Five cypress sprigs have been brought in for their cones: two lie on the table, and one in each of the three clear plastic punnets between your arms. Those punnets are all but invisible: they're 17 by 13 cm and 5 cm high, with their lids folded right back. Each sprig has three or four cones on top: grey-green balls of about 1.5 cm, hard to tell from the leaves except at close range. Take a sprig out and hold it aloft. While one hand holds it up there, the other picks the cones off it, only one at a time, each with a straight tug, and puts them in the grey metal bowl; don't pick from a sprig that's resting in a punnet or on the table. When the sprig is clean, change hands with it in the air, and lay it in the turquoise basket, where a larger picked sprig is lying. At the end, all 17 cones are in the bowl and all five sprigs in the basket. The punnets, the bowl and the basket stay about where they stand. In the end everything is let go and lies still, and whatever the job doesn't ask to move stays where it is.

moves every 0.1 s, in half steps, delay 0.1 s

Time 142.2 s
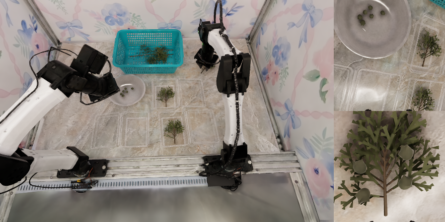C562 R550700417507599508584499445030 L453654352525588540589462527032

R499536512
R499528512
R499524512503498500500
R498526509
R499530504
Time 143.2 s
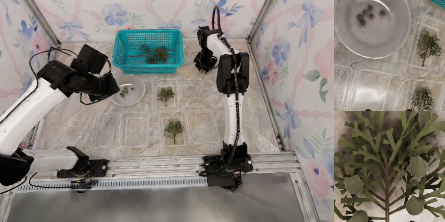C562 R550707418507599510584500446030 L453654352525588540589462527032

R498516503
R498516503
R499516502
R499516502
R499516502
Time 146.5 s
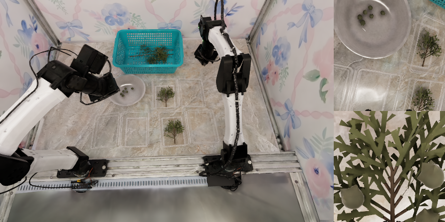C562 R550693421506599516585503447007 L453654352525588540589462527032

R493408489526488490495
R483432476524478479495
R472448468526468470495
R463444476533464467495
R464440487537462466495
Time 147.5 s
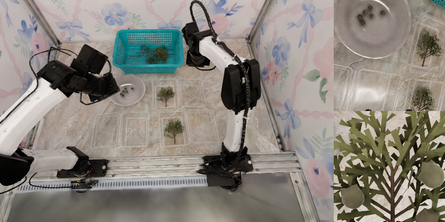C562 R540680407524588541597482481007 L453654352525588540589462527032

R472444491539466467495
R472444491539466467495
R471450488539466467495
R471454488539466467495
R469456488540466468495
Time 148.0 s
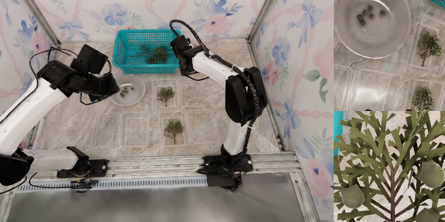C562 R534679400529576558592461504007 L453654352525588540589462527032

R466456488539466470495
R466454488541466471495
R464452487539466472495
R463452486541466474495
R461450485541466474495
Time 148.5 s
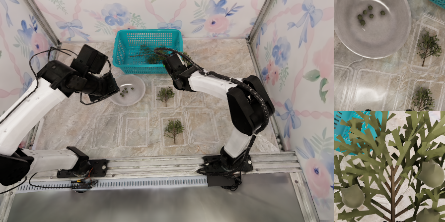C562 R528680393528561574577440521007 L453654352525588540589462527032

R461452485541468474495
R460450484540468475495
R460448484540468478495
R459448481540466478495
R459446478540466478495
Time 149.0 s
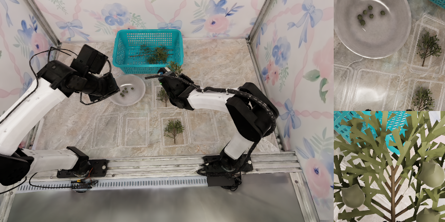C562 R521681387519546587553421530007 L453654352525588540589462527032

R457446477539466480495
R457444477538466481495
R456444475538466481495
R457444474538464481495
R455446470536464483495
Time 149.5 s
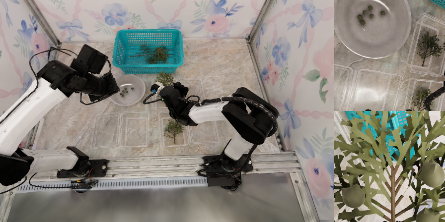C562 R514682380504532595525408530007 L453654352525588540589462527032

R455452470535464482495 L515502497
R452456467534462483495 L529506495
R453464469531462483495 L555512492
R456468468528464484495 L574516490
R461466475524470489495 L573516494
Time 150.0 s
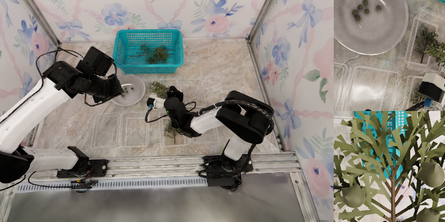C562 R507681374488520597499402521007 L459656350526589538590463525032

R463464473523470493495 L568514497504494498500
R467468474521472493495 L557508502504492498500
R470472474519474495495 L552502502505492497500
R474474477517478498495 L540498504505492497500
R478474480514480501495 L533498503505494497500
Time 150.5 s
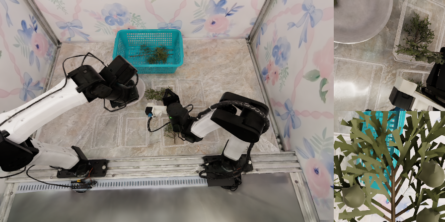C562 R502680370474515595481402510007 L472660348525589537590464525032

R481474482513482503495 L526498503504494498500
R482476484512484504495 L524500501
R482478484511486506495 L524500501
R485480483511486506495 L522498502
R488478486509488507495 L516498502
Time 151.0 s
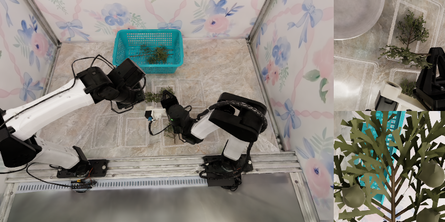C562 R500679368469513594476403506007 L476661347525589538589463526032

R488478486509488507495 L514498501
R488478486509488507495 L516498500
R488478486508490509495 L516498500
R491480488505492509495 L512498501
R493478489506492512495 L506496502
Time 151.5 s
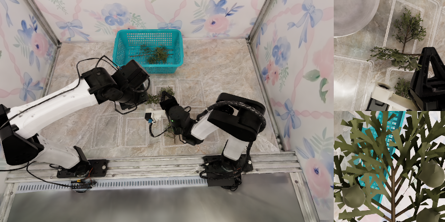C562 R499679367466513593472404503007 L479661347525589538589463526032

R495478491506494512495 L503496502
R496478492505494514495 L503496502
R497478495505496514495 L503496502
R495480496504496511495
R497482498503498510495
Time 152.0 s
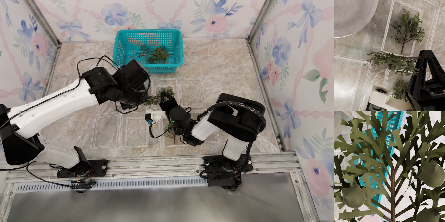C562 R498679366464511593474404501007 L479661348525588539589463527032

R498488499502500507495
R501492498
R503494500
hold
hold
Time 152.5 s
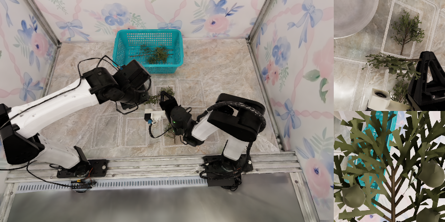C562 R497677366463509592477403500007 L479661348525588540589463527032

hold
hold
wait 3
L505518504
L510534510
L514554518501498498500
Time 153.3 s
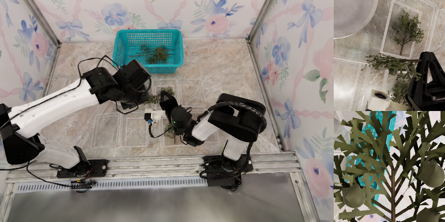C562 R498677366463508592478403500007 L480661348526588540589462526032

L512570520
L509564517
L512550517501496498500
L509540517
L506536518
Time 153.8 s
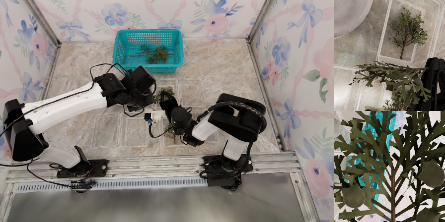C562 R498677366463508592478403500007 L484670351526588541588461526032

L502534514
L499532512499496502493
L495532509498496503493
L495532509
L493532509
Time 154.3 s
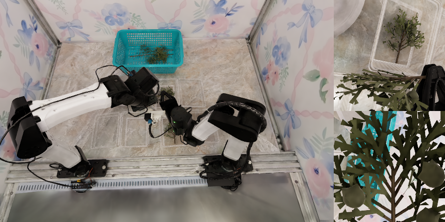C562 R498677366463508592477403500007 L486673353527587542588460527025

L491530508
L492528507
L491524505
L489522504
L489520504
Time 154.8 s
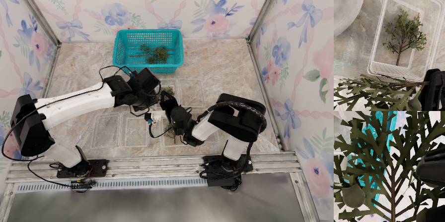C562 R498677366463509593477403500007 L487675354526587541588461527025

L488518503
L489518501
L489518501
L490516503
L493510499
L496506499
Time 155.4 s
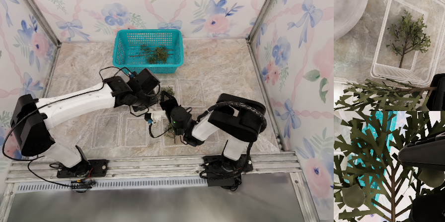C562 R498677366463509593477403500007 L486677354525587541588461528025

L497502498
hold
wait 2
L497496498498502499493
L494490498498500499493
L494490498498502499478
